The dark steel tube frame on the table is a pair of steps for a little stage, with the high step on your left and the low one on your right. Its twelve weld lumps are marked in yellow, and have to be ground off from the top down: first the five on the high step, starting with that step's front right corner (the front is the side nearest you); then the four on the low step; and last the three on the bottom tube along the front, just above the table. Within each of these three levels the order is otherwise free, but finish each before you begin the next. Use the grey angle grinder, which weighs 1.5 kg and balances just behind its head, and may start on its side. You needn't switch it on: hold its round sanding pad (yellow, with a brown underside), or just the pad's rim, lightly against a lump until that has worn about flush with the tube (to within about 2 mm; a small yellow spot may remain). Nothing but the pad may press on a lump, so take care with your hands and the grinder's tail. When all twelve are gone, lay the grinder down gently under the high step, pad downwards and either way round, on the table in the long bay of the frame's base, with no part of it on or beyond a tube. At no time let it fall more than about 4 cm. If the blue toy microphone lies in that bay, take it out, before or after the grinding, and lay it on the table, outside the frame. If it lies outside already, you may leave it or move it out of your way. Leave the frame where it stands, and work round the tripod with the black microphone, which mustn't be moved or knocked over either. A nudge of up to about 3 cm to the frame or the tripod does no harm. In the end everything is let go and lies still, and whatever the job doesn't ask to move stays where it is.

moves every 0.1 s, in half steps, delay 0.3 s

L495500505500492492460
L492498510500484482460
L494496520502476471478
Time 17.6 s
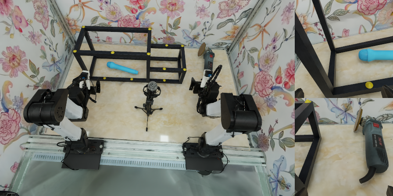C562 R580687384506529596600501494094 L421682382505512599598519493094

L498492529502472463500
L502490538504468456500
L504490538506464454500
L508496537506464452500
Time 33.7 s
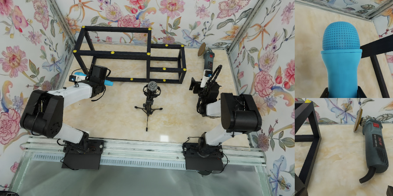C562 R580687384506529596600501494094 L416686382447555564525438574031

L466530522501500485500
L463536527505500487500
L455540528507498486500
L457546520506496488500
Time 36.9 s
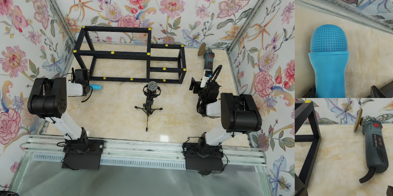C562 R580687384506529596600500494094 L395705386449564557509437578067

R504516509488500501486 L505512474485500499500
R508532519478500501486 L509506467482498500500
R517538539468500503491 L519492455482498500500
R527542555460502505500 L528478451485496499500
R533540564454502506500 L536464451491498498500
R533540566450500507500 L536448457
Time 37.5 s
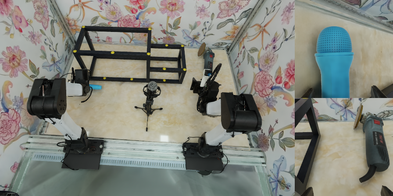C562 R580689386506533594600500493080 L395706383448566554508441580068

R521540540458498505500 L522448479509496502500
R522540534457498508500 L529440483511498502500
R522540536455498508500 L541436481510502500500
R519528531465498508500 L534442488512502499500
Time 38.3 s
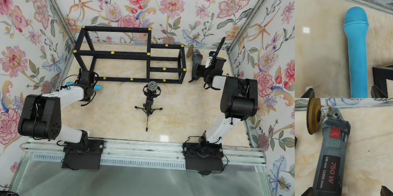C562 R590691407507559580599502490080 L407699369452574547509451587071

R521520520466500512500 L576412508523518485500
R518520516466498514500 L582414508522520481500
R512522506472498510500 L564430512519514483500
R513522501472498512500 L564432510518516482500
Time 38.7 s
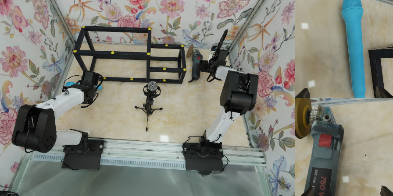C562 R595691413506569572599504488080 L415693364458576550514451586080

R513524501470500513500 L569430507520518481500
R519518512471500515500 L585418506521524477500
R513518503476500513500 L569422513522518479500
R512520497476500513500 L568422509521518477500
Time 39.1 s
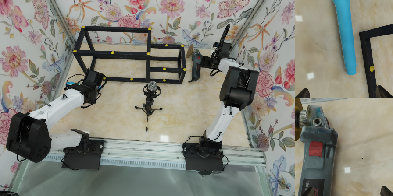C562 R598692417503576564599507487080 L424687362467577555520449584080

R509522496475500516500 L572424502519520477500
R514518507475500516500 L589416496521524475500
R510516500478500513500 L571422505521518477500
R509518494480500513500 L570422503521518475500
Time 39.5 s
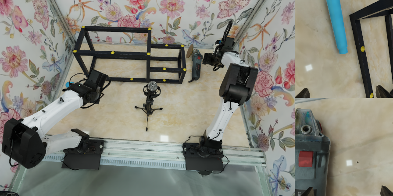C562 R601692421501582558598510485080 L434680360478577559525446580080

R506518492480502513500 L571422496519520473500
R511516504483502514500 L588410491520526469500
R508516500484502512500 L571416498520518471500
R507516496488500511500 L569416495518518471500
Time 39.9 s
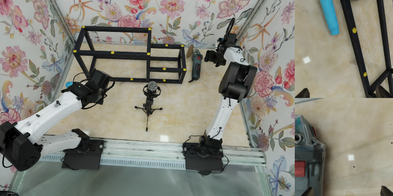C562 R604692424498585552598512483080 L443675357489577563530442576080

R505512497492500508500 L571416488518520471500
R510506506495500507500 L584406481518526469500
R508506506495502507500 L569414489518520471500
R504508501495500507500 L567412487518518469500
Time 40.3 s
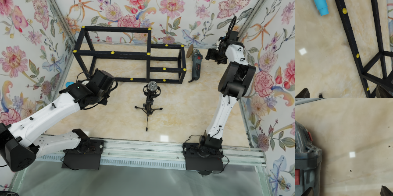C562 R607693426497587549597514482080 L452668354502576564533439572080

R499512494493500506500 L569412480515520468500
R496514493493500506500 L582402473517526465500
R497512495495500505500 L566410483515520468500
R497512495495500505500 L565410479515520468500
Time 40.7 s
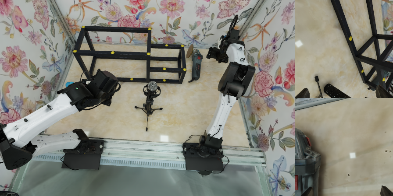C562 R608692428497587550597514481080 L461662349514575565537435567080

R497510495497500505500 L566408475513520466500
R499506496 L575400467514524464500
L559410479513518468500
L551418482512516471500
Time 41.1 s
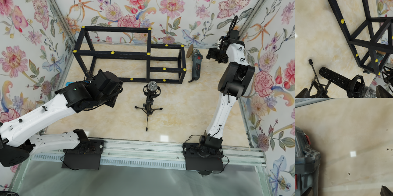C562 R608693428496587549597515481080 L469655345526573563539432562080

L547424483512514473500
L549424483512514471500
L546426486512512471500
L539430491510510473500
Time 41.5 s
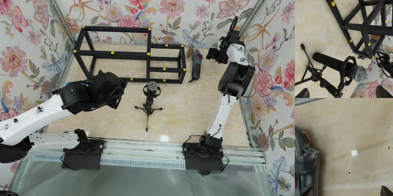C562 R608693427495588548597516481080 L476649340537570561540429558080

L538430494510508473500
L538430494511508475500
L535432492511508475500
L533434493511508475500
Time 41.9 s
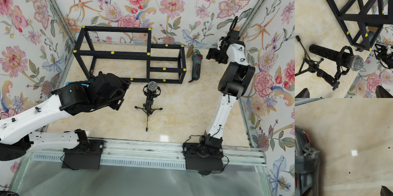C562 R608693427495588548597517481080 L479646337542568560540427555080

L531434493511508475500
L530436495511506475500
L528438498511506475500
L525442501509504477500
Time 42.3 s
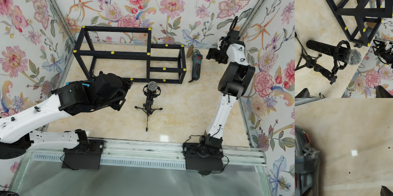C562 R608693427495588548597517481080 L481644336545568559541426554080

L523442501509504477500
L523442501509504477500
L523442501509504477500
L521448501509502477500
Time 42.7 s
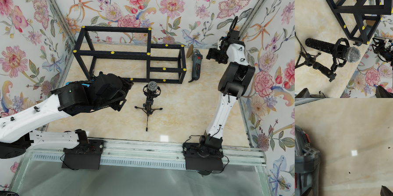C562 R608693427495588548597517481080 L482644335546567558541426553080

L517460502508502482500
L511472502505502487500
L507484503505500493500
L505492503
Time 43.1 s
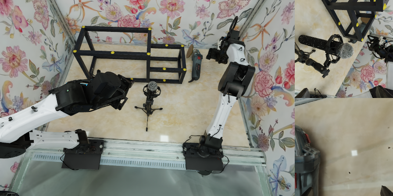C562 R608693427495588548597517481080 L484639335550563559538423551080

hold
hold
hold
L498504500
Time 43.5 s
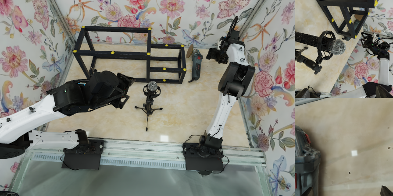C562 R608693427495587548597517481080 L485636335554559560534420549080

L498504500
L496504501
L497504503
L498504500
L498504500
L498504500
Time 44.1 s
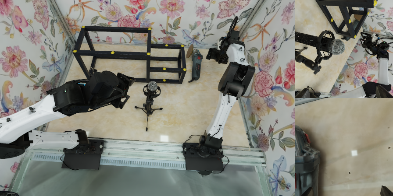C562 R608694427495588548597517481080 L485636335554559560534420549080

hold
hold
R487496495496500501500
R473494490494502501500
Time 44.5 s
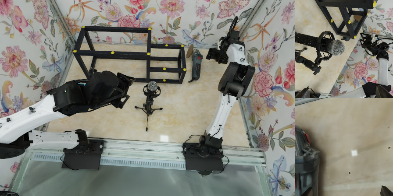C562 R608694427495588548597517481080 L485636335553559561534419549080

R449490483490502502500
R431486476486500503500
R434476482490498502500
R443468484494498501500
R458466485496500499500
R462466486
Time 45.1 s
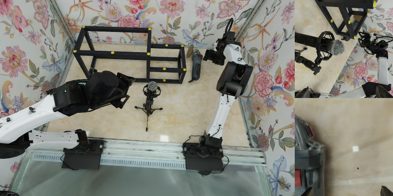C562 R602696426493590543596517480080 L485636335553559561534419549080

R465466489497500497500
R467468491
R474468492
R480468494500500498500
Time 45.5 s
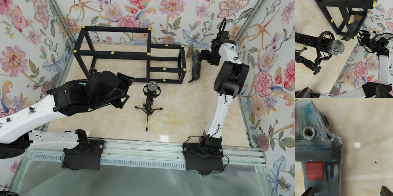C562 R595697425491591540596518480080 L485636335553559561534419549080

R480468494
R479468497502498498500
R477468499
R481468498
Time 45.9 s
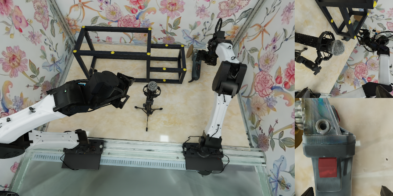C562 R591697424491592538597517481080 L485636335553559561534420549080

R489468498
R495468497
R497468497
R497468497
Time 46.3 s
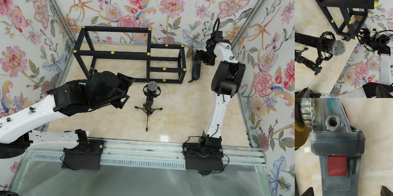C562 R588697424490592537597518482080 L485636335553559561534420549080

R497468497
R495470497
R495478497
R497492497
R499502496
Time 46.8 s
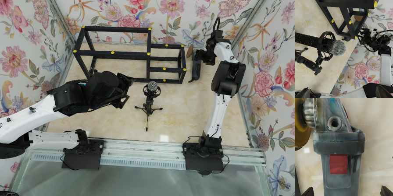C562 R588695424491592538597517481080 L485636335553559561534420549080

R502508498
R500508498
R500506500
R500506500
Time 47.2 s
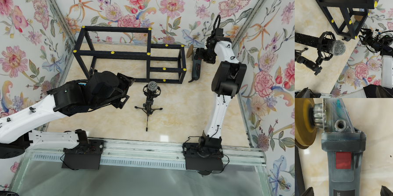C562 R588692424492592539597517482080 L485636335553559561534420549080

R500506502
R500506502
R500506502
R500506502
R500506500
R496516511
R492526520502500500500
R490546527
R489562533
R491564533
R495562532
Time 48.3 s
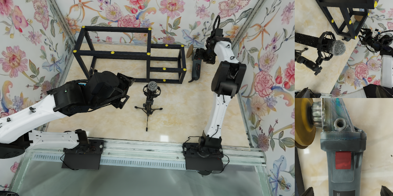C562 R587694424492592539597516482080 L485636335553559561534420549080

R496550528502500500500
R497544525
R497532521
R499520521
